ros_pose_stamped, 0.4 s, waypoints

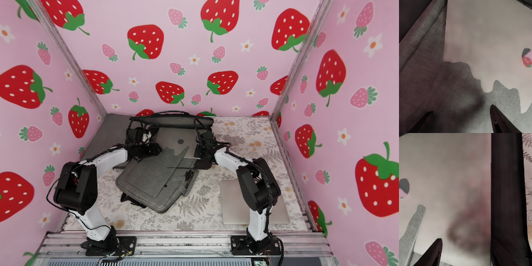R 420 -83 71, 51 29 -81, -7 -92 -38, 60. L 437 173 73, 49 -35 -80, -4 -92 38, 62. Camera -92 -88 879, 63 1 -78, 0 -100 -2
right_pose: {position: {x: 0.4205, y: -0.0831, z: 0.0709}, orientation: {x: -0.947, y: 0.086, z: -0.252, w: 0.177}}
right_gripper: {position: 0.0595}
left_pose: {position: {x: 0.4371, y: 0.1725, z: 0.0728}, orientation: {x: 0.947, y: 0.033, z: 0.254, w: 0.194}}
left_gripper: {position: 0.0622}

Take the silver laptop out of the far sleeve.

right_pose: {position: {x: 0.4237, y: -0.0557, z: 0.0716}, orientation: {x: -0.946, y: 0.094, z: -0.258, w: 0.171}}
right_gripper: {position: 0.0602}
left_pose: {position: {x: 0.4366, y: 0.1477, z: 0.0731}, orientation: {x: 0.947, y: 0.030, z: 0.254, w: 0.197}}
left_gripper: {position: 0.0618}
